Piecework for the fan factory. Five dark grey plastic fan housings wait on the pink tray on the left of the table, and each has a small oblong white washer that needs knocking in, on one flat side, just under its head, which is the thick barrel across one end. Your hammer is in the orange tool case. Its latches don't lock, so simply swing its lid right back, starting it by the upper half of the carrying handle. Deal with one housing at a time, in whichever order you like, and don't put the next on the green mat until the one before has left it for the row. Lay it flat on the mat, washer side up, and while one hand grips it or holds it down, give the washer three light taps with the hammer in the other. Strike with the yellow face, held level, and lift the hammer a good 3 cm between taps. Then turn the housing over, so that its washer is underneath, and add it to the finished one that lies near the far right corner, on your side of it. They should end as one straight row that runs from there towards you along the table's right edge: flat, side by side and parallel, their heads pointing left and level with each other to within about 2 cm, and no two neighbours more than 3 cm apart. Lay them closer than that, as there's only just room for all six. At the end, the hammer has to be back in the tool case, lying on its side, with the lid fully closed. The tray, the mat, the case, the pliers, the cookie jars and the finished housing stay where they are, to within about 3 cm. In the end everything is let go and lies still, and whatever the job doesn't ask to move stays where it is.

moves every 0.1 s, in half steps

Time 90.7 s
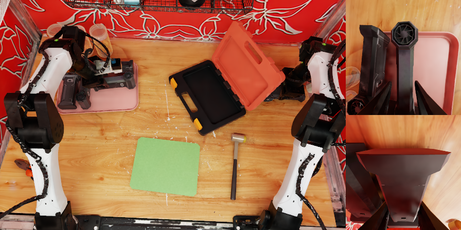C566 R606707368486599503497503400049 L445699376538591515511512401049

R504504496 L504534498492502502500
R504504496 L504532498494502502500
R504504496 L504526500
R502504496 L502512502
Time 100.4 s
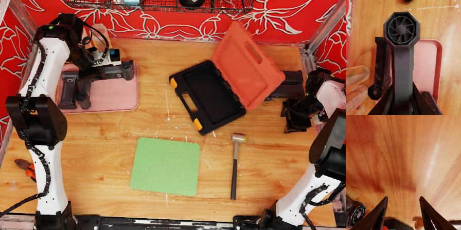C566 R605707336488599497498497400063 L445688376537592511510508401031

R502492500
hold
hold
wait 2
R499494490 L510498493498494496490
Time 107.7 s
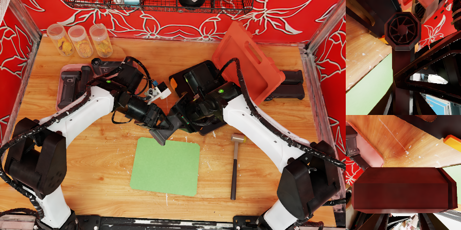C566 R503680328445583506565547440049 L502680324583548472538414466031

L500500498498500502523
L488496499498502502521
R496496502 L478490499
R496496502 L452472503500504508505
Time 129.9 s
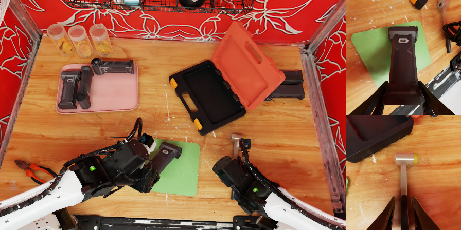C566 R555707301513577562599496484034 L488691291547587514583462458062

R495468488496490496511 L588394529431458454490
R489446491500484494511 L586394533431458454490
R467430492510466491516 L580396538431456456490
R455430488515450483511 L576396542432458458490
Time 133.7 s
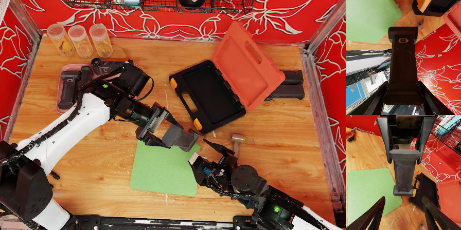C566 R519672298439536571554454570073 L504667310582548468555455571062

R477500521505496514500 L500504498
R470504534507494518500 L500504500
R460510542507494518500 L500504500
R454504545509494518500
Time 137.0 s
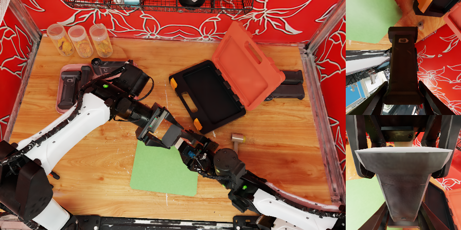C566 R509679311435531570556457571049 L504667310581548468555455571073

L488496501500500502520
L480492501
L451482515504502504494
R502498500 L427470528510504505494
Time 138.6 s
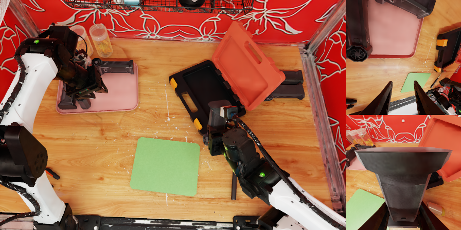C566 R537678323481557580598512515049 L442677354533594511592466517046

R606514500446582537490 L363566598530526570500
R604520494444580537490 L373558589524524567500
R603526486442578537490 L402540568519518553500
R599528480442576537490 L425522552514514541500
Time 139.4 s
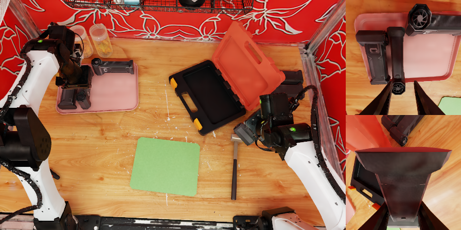C566 R571683326507589546565530431049 L425689367505598518600494501046

R586532453442572539490 L481492511505498510500
R583532449442570541490 L481492511505498510500
R583532445442570541490 L482494509504498508500
R583532443442568541490 L488498505502498506500
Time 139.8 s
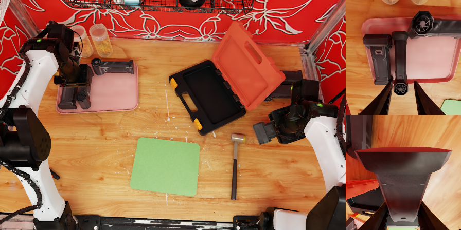C566 R589688324502598521528519406049 L423688368502598520600498501046

R578530456448560537490 L494500502
R572528468454550533490
R556520501465534526490
R544514526473522520490
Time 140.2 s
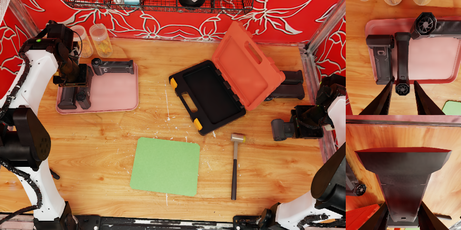C566 R604694325494600507502507400049 L422688368501598521600499502046

R521506551479512515490
R506502566481508511490
R488500565483504511490
R475498559482504509490
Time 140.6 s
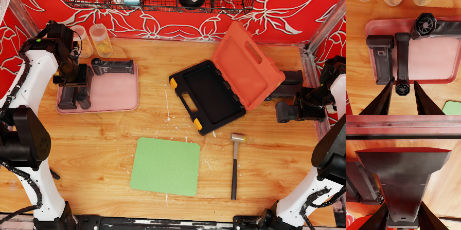C566 R611695344492599507498507400049 L422688368501598521600499502046

R470500536480504509490
R471500518480504509490
R475502487478504509490
R480502471478504509490
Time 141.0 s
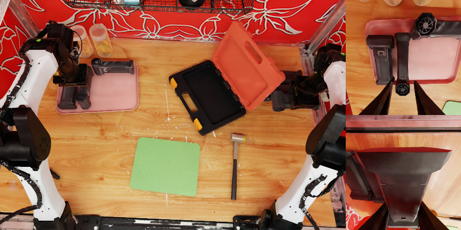C566 R609695353492599507499507400049 L422688368501598521600499502046

R482502461478504509490
R484502465480504507490
R484502467482504507490
R486502469482504507490
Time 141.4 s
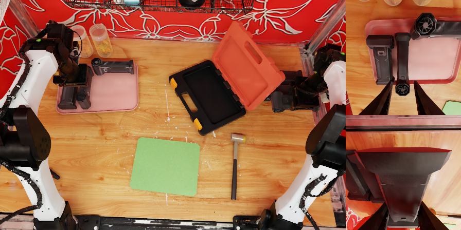C566 R608695351491599505498505400049 L422688368501598521600499502046

R486502471484502507490
R489502475486502505490
R489500479490500505490
R493498486492500502490
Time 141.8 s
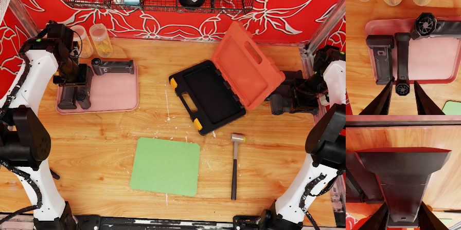C566 R607695349489599500496500400049 L422688368501598521600499502046

R496498492
hold
hold
hold
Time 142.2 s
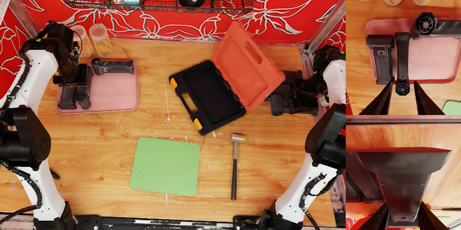C566 R606695348488599498497498400049 L422688368501598521600499502046

hold
R500510504 L498508502
R500516508502500500490 L498514506502502500500
R499536514 L497530512
R499552520 L497546516
R497564518 L497562514
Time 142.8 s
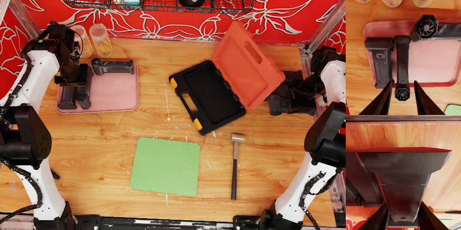C566 R606699350488599498497498400049 L422691370500598521600499502046

R499566516502500502490 L495570512
R501552514 L495564510
R503538512 L495554512
R502526508502502502490 L494540508
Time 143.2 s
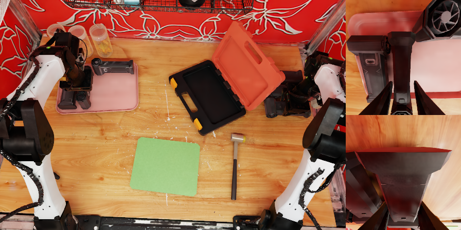C566 R606706351487599498497497400049 L422699371500598520600499502046

R500520504 L496530506
R500516502 L496520502
R500512502 L496516500
R502506502 L496514498
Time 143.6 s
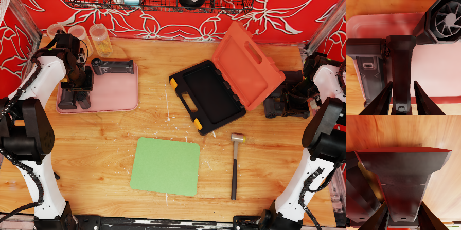C566 R606707351487599497497497400049 L422701372500598522600499502046

R502506502 L496516494
R502506502 L496516494
R500506500 L496516494
R500506498 L496512496
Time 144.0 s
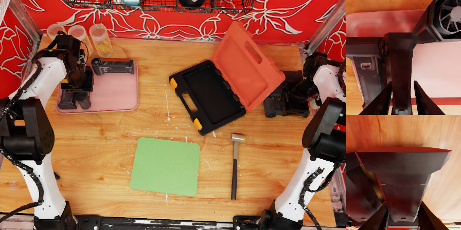C566 R606707352487599499497498400049 L422702372500598521600499501046

R500506498 L496506498
R500504498
R498504498
R498502498
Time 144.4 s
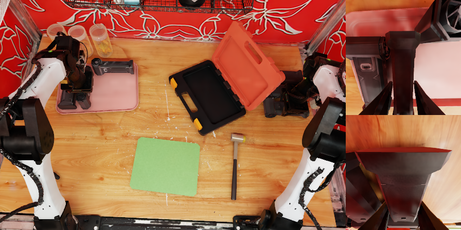C566 R606708352487599499496498400049 L422703372500598521600499501046

R500502496
R500502496
R500502496
R498502498
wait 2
R500502496
hold
R500502496
L500502500
L500504500
R498502498 L500506500
R498502498 L500508502
L500508502
R500502498500500500515 L500506504500500500460
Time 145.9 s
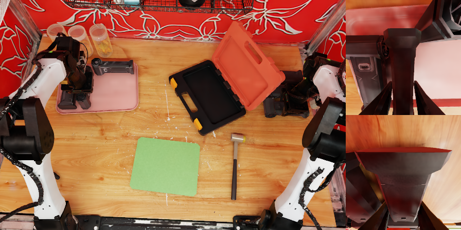C566 R606708352487599499496498400049 L422704371500598521600499501037

R500502498500500500515 L500504504500500500460
R498502498500498500513 L500502504500500498471
R502494506 L500502504500500500471
R504488508 L500502504500500500471
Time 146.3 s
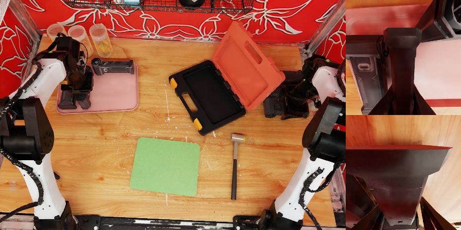C566 R605709350486599497496496400063 L422704371501598521600499501030

R504484506 L500502504
R502474506502500498500 L500502504
R502462506 L500502504
R504446506 L500502504
R504436504 L500502504
R504434500
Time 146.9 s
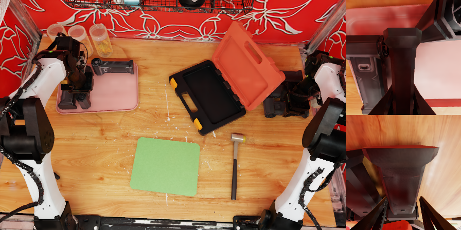C566 R606705351486599497496497400063 L422704371501598521600499501030

R502434498
R502442498502498496500
R502450500
R504460494
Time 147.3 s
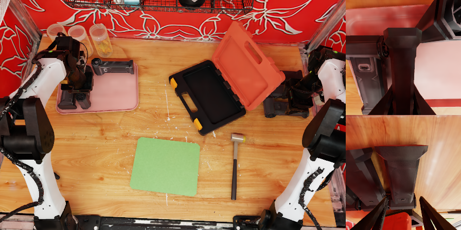C566 R606700351486599496496496400063 L422704372501598521600499501030

R509466489506500496500
R512470463506498496500
R513470439508498494500
R517466411510498493500
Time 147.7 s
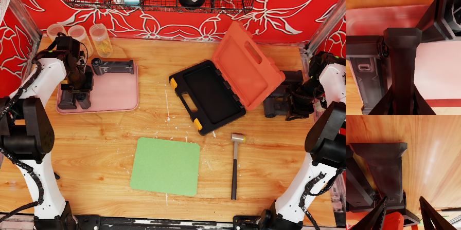C566 R605700343484599494496493400063 L422704372501598521600499501030

R518466401512498491500
R517470407512496491500
R514476421510496491500
R514480459510494491500
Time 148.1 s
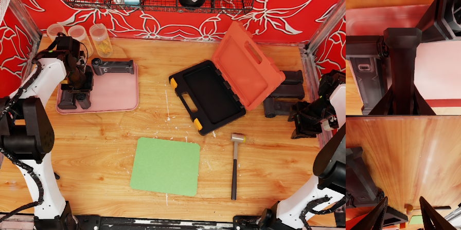C566 R605697326484599495495494400063 L422704372501598521600499501030

R515484485510494491500
R514486503510494491500
R512486503508496492500
R512484501506498492500
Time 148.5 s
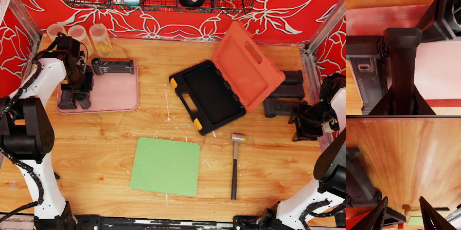C566 R605697325485599496496496400063 L422704372501598521600499501030

R512482501506498492500
R510484501504498494500
R508490500
R504496500
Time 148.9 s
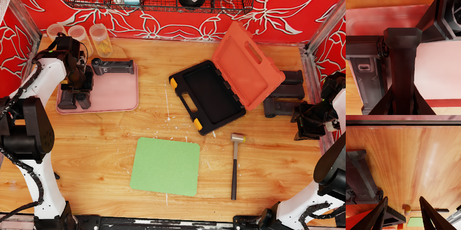C566 R606695326487599498497498400063 L422704372501598521600499501030

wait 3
L500498500
L500496500
L500486498498500500490
L500474498
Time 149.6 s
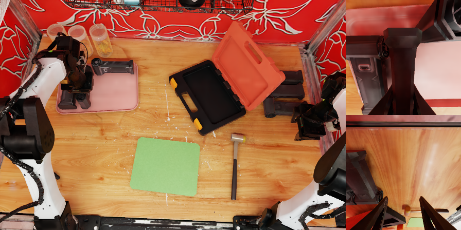C566 R607695325488599498497498400063 L422704372501598520600499501030

L502456496
L502438494
L502420494
L500410498
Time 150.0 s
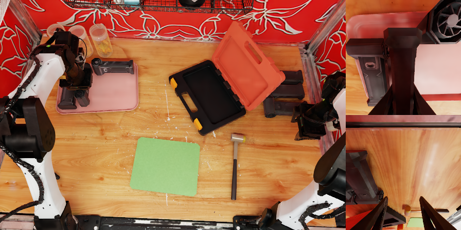C566 R607695326488599498497498400063 L422699373501598519600499501030

L502420496
L502434492502500500490
L501454486
L501466486
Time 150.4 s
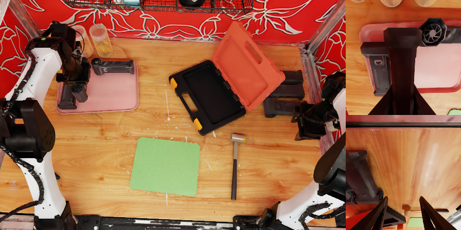C566 R607695326488599498497498400063 L422693373501598519600499501030

L501468490
L502466494
L502466496
L502466496
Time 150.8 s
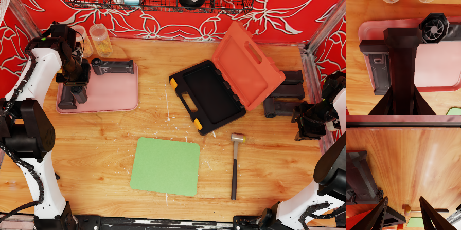C566 R607695326488599498497498400063 L422694372501598518600499501030

L502466498506500500490
L502468500506500500490
L502470502508500500490
L500472502508500500490
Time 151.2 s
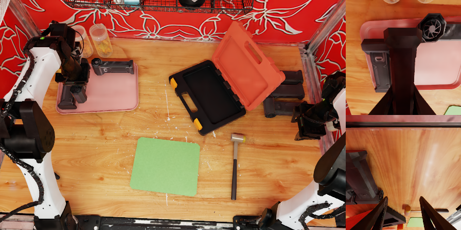C566 R607695326488599498497498400063 L422691372501598518600499501030

L500478504506500500490
L500492502
L500506502
L500510500
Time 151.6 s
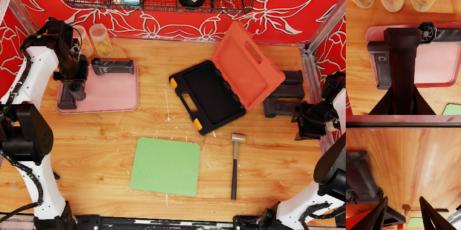C566 R607695326488599498497498400063 L422688372501598521600499501030

L500510500
L500510500
L500508500
L500508500
L500508500
L500508500
L500508500
L500508500
L500508500
L500508500
L500508500
R488492497504492502500 L506506496502500498490
R476484495506486504500 L512504491506500496490
R441466487514468507500 L526498468513502489490
R409454477519450511500 L539478452521502483490
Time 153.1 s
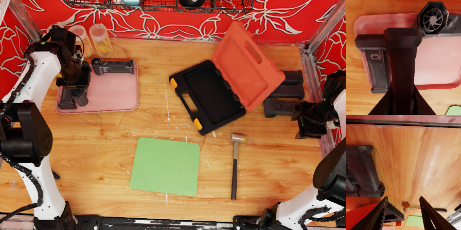C566 R605692326488599502501502400063 L422694369502598519600497501030

R370448467523432515505 L558448435537502474490
R352446468527420519505 L576430434548502469490
R342452471527416521505 L598432426556502461490
R338456475527414521500 L610438426558502457490
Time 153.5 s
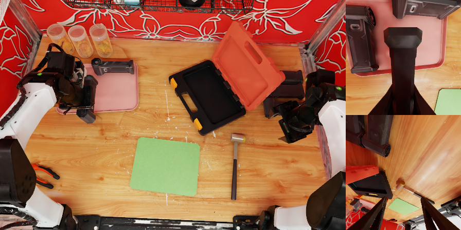C566 R584681322481597511537518409068 L431690352515594530599485498030

R337462481527412521500 L622442431561502450490
R335464485529412520500 L633438436565502446490
R335466493531414520500 L642432452567502442490
R336466501533414520505 L646426464569502438490
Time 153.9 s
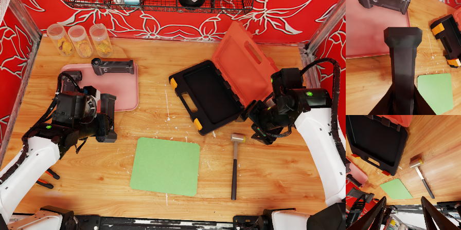C566 R553673319465593512574535443070 L453687331538577551592464486030

R335464515535416520505 L639426482567500438490
R331456529539416520500 L630426493563498440490
R330458540539416522500 L599428510551494451490
R328466542537414522500 L571426522546492459490
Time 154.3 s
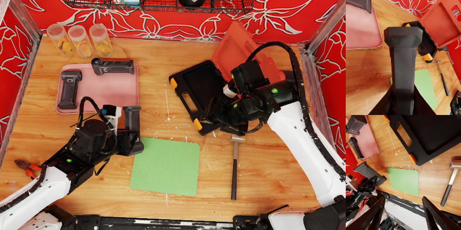C566 R530666319454588509586547481073 L472686323555559559582450473030

R330474544537416520500 L540430532536490470490
R328476546537416522500 L516446529525490481490
R332482547535418520500 L503458522519490487490
R338490547533420520500 L503466516515492489490
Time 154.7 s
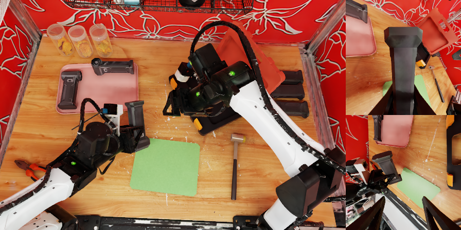C566 R500661327443582501579554530073 L475682325558548566579445471030

R368502539527434517500 L503468514514494491490
R395512526519446513500 L503470512514496491490
R441514511511466509500 L501472512514496491490
R468512504504480506500 L501472512514496493490
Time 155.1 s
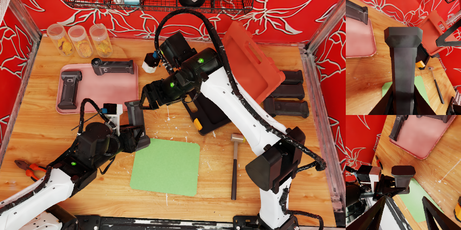C566 R485660332440580495566553553073 L475681325558547567578445471030

R486512497500488504500 L503474510512496493490
R486512499498490504500 L502476508510498493490
R486512501500492506500 L502482506506498496490
R484512503498494506500 L500488502
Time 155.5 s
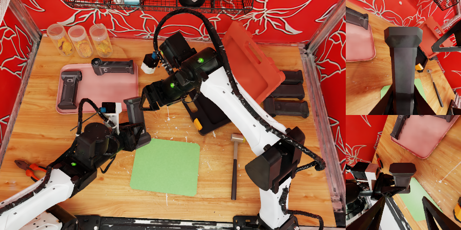C566 R485660331439579494564553555073 L476678326558543570577444470030

R486514505498496504500 L500494500
R490516505
R494510504
R496500502
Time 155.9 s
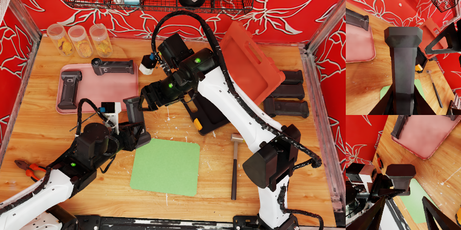C566 R484662332439579492563555555073 L476678326558542570577444470030

hold
hold
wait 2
R496504498
R490508497500500502500
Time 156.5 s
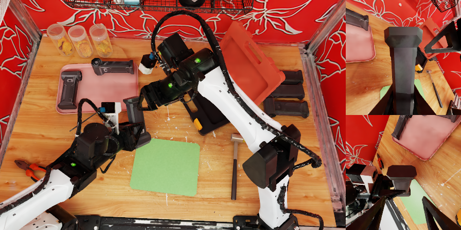C566 R483662332438578493562555556073 L476678326558542570577444470030

R476520495
R466530494498504502500
R458534494498506504500
R456540498498506504500
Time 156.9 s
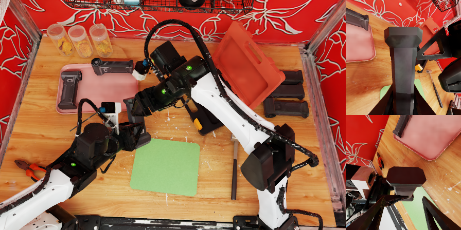C566 R478667329437577491561556557073 L476678326558542570577444470030

R462538504500506502500
R466534508500506500500
R476528509500508498500
R486526509500508498500
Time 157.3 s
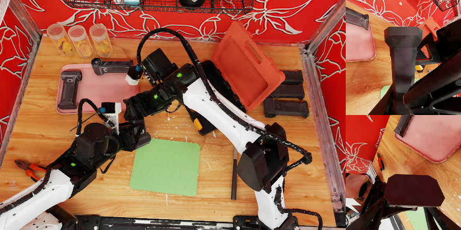C566 R473671328436576490559557557073 L476678326558543570577444470030

R497520510500508496500
R501514512500506496500
R503508512500506496500
R503508512500506496500
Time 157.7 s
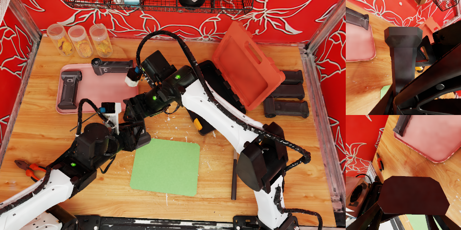C566 R472672328436576490560557556073 L476678326558543570577444470030

R503506512500506496500
R503504512502506496500
R503502510502506498500
R502498508
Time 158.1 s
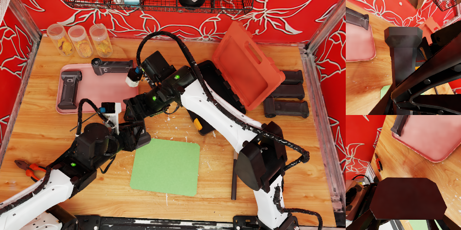C566 R472674329437577491562556555073 L476678326558543570577444470030

R500496506
R500496502
R500496502
R500496500
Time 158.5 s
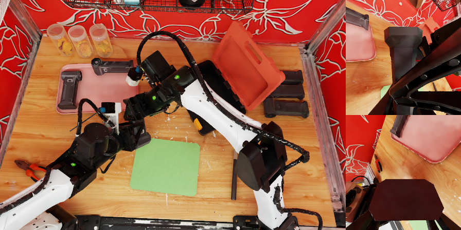C566 R472674329437578492562556555073 L476678326558542570577444470030

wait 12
R500496500
R500496500
R500496500500500500460
R500496498500500500460
